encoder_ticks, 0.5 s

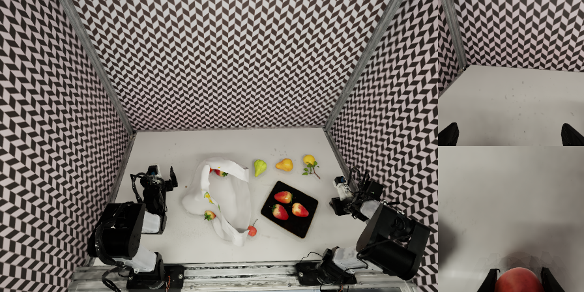R joints -38 81 32 -16 -19 -42, 256 -438 30, 49 -1 -87, 11 -99 7, 37. L joints -2 90 13 72 -9 -1, 373 320 142, 99 12 -10, 12 -99 1, 92. Camera -108 65 889, 63 0 -77, -2 -100 -2
1614,2973,2416,1865,1835,1574,37,2028,3067,2195,2863,1946,2038,92

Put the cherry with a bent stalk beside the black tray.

1610,2993,2399,1902,1817,1564,54,2028,3067,2195,2863,1946,2038,92
